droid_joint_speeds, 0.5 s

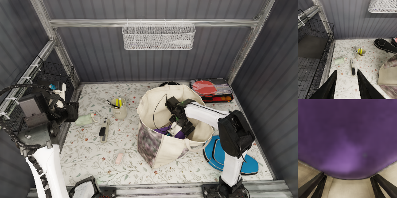R joints 32 109 78 -56 15 -97, 326 -149 51, 17 -19 -97, 77 63 1, 94. L joints 23 55 80 -57 20 13, 264 357 359, 86 0 -52, 0 -100 0, 45. Camera -137 53 865, 64 -2 -77, -2 -100 0

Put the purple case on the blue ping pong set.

[0.00, 0.00, 0.00, 0.00, 0.00, 0.00, 0.04, 0.00, 0.00, 0.00, 0.00, 0.00, 0.00, 0.52]
